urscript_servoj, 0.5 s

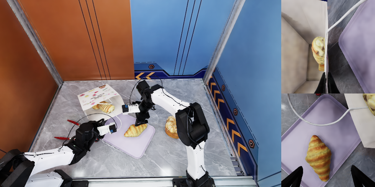R joints 30 114 93 -57 -28 -70, 326 -25 120, -7 49 -87, 98 21 4, 86. L joints -32 71 16 34 -17 66, 312 158 119, 90 -24 -35, -40 -21 -89, 2. Camera -141 -59 863, 66 0 -75, -2 -100 -1
servoj([0.5312, 1.9875, 1.6195, -0.9975, -0.4855, -1.2218]) # right
rq_move(24) # right
servoj([-0.5659, 1.2432, 0.2785, 0.5870, -0.2934, 1.1494]) # left
rq_move(250) # left

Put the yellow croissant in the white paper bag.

servoj([0.4730, 2.1242, 1.6730, -1.1484, -0.6658, -1.5721]) # right
rq_move(23) # right
rq_move(255) # left
